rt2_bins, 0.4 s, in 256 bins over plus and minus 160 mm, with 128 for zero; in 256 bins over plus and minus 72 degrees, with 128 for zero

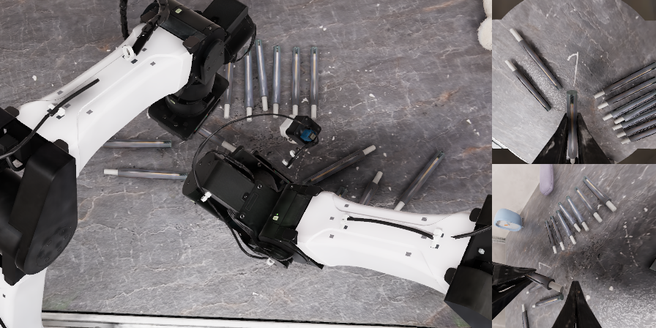R 286 5 70, 72 9 -69, -42 -74 -53, 0. L 347 93 77, 7 13 -99, 82 -58 -1, 13. Camera 6 13 838, 33 -1 -94, -2 -100 0

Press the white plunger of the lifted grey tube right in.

0 143 151 130 128 128 128 255 129 129 128 128 127 128 255
